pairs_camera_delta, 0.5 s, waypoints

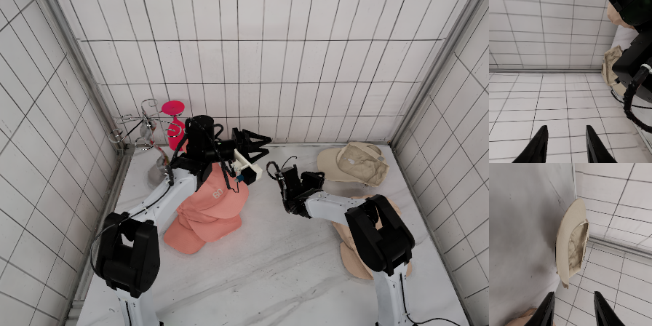R 261 58 986, 64 -32 69, 7 -88 -48, 39. L 56 -47 787, 96 -13 24, -8 70 71, 35. Camera 903, 0 -64 -77

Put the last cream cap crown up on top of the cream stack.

R: position x=-3 y=+19 z=+36 rotation rx=+4.8 ry=+5.4 rz=-0.5 grip=+1 | L: position x=-1 y=+1 z=+1 rotation rx=+0.2 ry=+0.1 rz=-0.1 grip=+1
